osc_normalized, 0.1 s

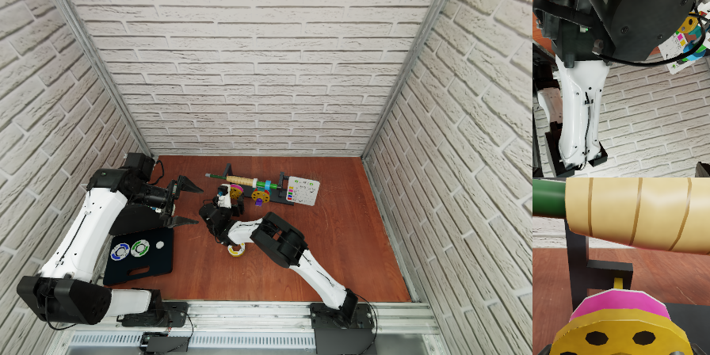R 427 82 98, 96 -22 -14, -21 -97 11, 76. L 242 153 305, 10 -82 -56, 98 -2 21, 93. Camera -112 -58 881, 63 0 -78, 1 -100 0

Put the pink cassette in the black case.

[-0.017, 0.003, 0.001, 0.000, 0.000, 0.000, -0.48, 0.000, 0.000, 0.000, 0.000, 0.000, 0.000, -1.00]
